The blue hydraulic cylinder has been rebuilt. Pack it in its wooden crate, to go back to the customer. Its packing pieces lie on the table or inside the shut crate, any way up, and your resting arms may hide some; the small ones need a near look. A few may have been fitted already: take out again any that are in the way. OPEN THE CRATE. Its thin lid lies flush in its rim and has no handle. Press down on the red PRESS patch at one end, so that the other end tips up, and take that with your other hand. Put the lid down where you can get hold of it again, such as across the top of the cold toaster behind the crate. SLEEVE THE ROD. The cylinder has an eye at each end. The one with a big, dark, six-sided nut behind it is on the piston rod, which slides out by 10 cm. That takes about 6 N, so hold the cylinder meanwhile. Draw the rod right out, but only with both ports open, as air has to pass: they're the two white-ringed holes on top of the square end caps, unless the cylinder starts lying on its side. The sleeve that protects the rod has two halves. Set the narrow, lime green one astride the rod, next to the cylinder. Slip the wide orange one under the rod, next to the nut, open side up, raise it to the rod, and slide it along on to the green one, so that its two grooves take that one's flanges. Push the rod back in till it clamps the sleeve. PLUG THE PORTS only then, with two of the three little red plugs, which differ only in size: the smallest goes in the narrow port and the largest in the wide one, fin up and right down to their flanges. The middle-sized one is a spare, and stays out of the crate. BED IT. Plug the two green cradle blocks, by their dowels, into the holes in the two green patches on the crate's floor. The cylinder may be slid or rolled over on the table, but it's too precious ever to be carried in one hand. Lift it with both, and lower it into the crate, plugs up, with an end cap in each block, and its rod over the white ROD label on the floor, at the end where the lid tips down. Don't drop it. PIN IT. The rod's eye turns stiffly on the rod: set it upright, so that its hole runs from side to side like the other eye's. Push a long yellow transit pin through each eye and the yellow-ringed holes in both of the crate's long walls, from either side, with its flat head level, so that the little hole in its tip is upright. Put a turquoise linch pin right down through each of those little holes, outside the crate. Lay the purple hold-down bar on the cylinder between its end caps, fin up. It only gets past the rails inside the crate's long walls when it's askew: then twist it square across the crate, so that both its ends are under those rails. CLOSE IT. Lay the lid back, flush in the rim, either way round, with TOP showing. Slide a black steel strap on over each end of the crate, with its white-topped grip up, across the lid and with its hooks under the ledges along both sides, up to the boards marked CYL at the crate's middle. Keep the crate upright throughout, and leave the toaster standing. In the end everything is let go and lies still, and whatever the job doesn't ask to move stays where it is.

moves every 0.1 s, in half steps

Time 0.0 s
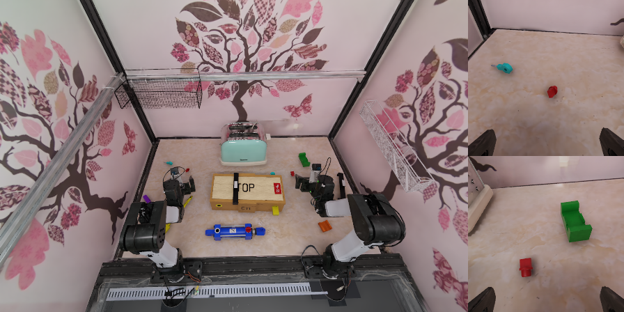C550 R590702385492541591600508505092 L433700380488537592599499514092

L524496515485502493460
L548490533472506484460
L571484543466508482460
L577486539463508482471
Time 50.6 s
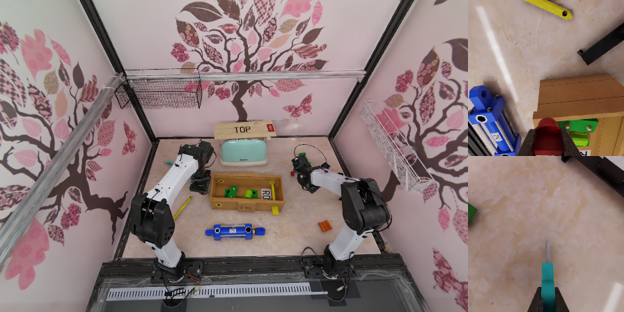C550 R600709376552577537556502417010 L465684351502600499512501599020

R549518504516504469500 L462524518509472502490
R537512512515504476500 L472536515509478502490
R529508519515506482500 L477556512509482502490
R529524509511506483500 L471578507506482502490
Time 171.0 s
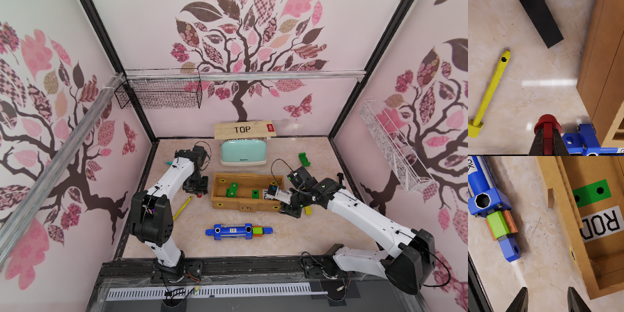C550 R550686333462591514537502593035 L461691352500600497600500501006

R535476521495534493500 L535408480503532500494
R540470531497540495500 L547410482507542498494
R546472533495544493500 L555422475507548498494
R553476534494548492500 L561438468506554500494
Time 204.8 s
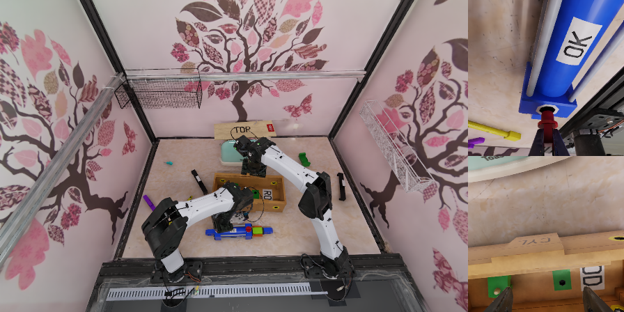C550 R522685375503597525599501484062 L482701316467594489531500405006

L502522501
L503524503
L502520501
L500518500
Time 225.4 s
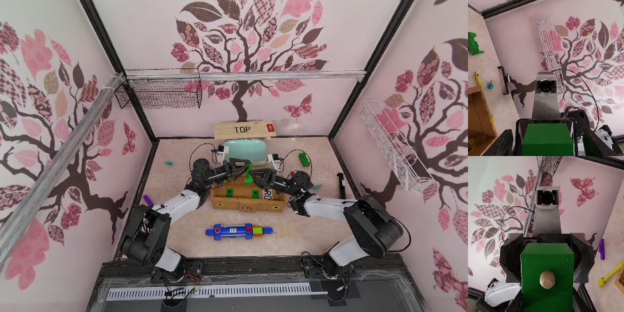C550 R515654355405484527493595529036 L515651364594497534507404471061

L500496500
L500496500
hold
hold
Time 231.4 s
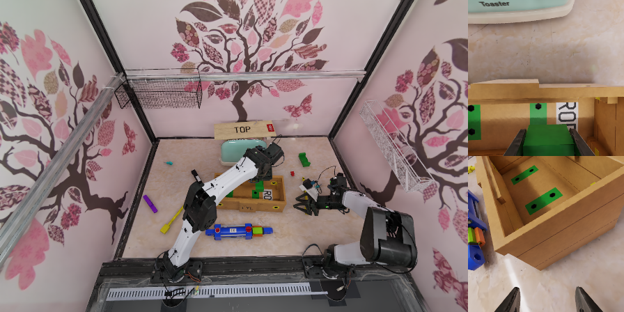C550 R570700346421556524546529584049 L529682372509591540600492496036

R491486495497496510500 L488538495494502516490
R491486495497498510500 L487538497494500516490
R491486495495498509500 L488538495494500516490
R493488496496498507500 L488536495494500513490
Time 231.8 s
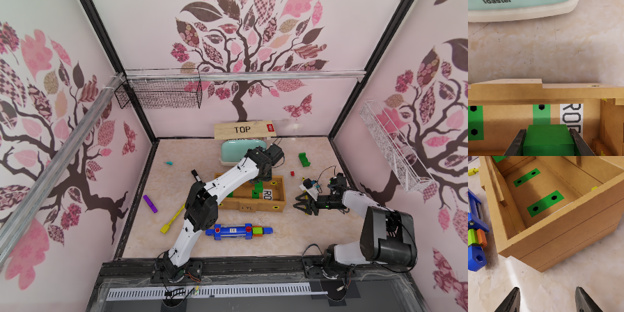C550 R570699346419554523544529585049 L529685372505592539600496496036

R494492498498498506500 L493522496495500509490
R495496496 L494506498
R498500496
hold
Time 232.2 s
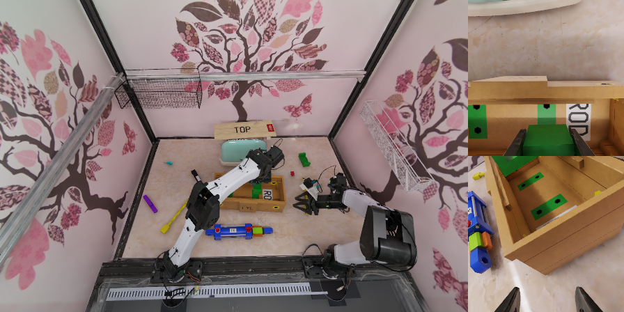C550 R569698346418552522543531585049 L528687371502593537600500496036

hold
hold
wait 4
L503518503503500497490
L506536505
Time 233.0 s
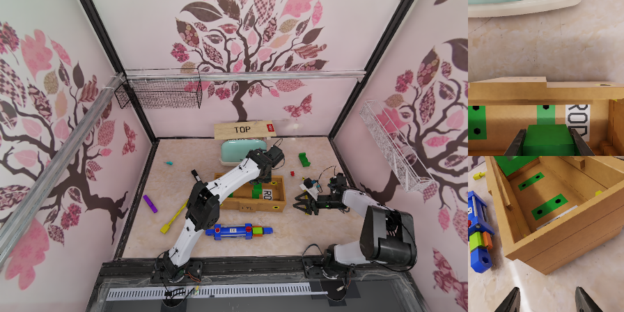C550 R569698346418552522543531585049 L528688371502593538600500496036

L505556504
L506556505
L508556506502502494490
L509550505502502494490
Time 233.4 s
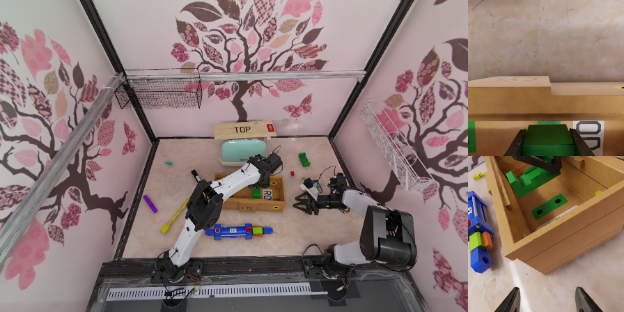C550 R569698346418552522543531585049 L527698371500593536600501496036

L509534505502502494490
L507532504502500494490
L506532502
L501538498
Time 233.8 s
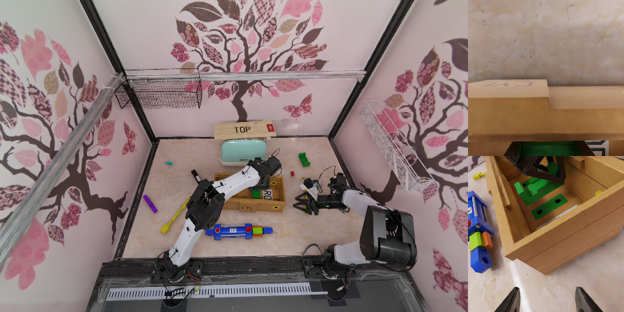C550 R569698346418552522543531585049 L528703372502593537600500496036

L501528498
L503524500
L503522500
L501528498
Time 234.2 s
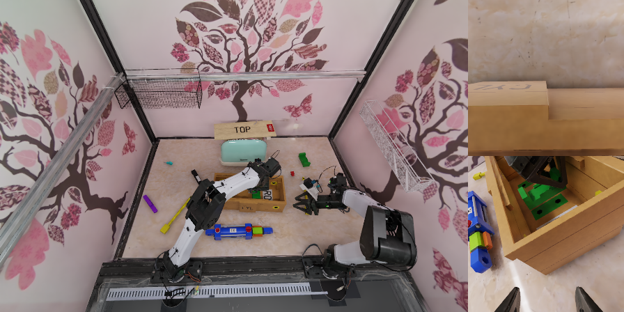C550 R569698346418552522543531585049 L528706372502592538600499496036

L500526497
L500528497
L500530497
L498530496
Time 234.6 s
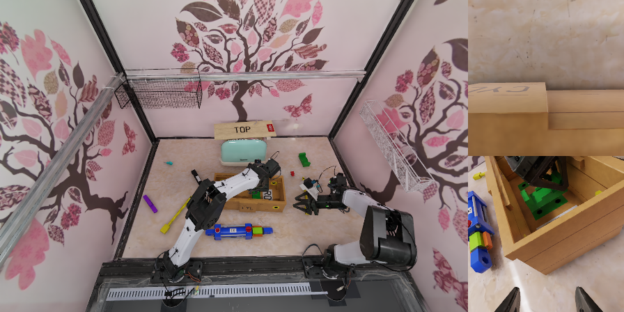C550 R569698346418552522543531585049 L528707372503592538600499496036

L500526494
L500520494
L498518496
L498518493
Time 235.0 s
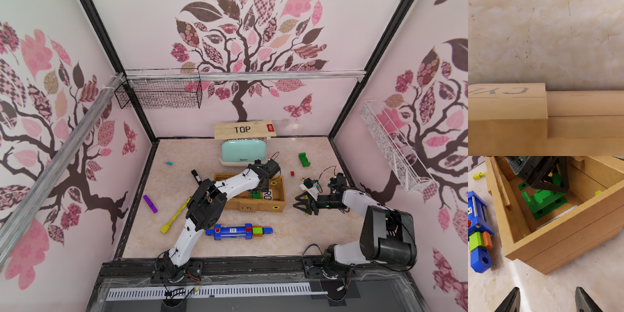C550 R569698346418552522543531585049 L528708372503592538600499496036

L498518493
L497514495
L501506498
L503502500
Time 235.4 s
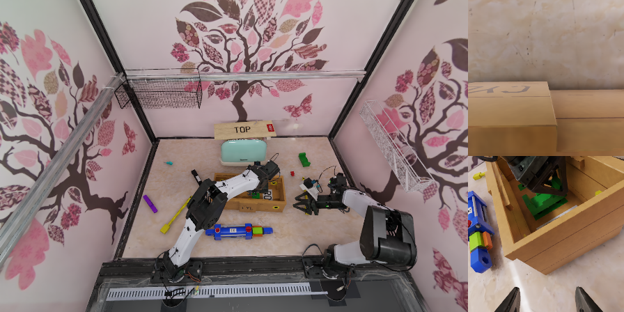C550 R569698346418552522543531585049 L528710372502593538600499496036

L501502498
hold
hold
hold
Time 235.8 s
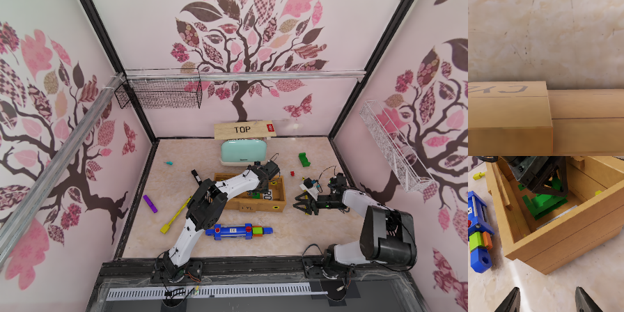C550 R569698346418552522543531585049 L528710371503593537600499495036

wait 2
L498504499
L500508500
L500510500
L502512501
L502514501
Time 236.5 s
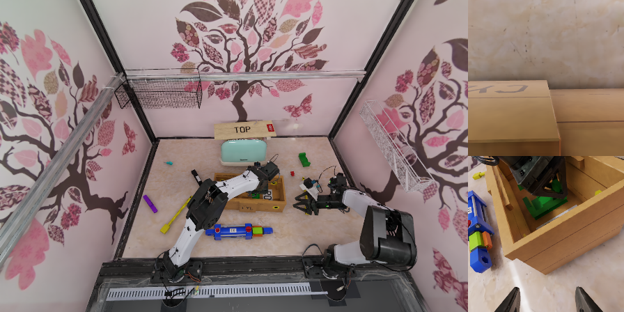C550 R569698346418552522543531585049 L528712371503593537600499495036

L502516504
L503512503
L502508501
L502504501
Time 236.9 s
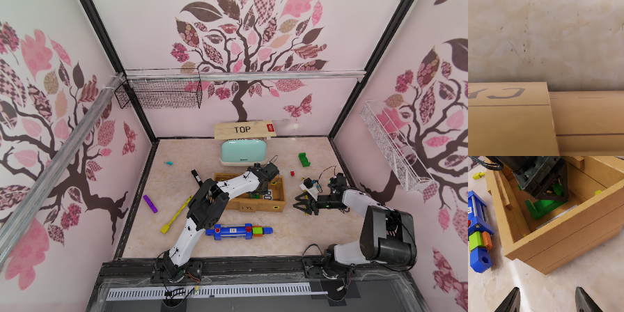C550 R569698346418552522543531585049 L528714371503593537600499495036

hold
hold
R500500500500500500513 L502500501500500500514
R500500500500500500513 L502500501500500500512
